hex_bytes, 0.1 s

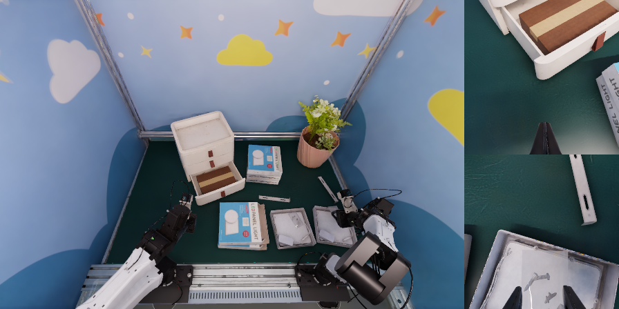R 484 815 354, -10 82 57, 99 2 15, 37. L -171 777 336, 13 67 73, 98 2 -20, 0. Camera 897, 1 76 65, 100 -1 0

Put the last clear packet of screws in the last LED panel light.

7E882180A7FE7FC808E43800800800800800800FFF
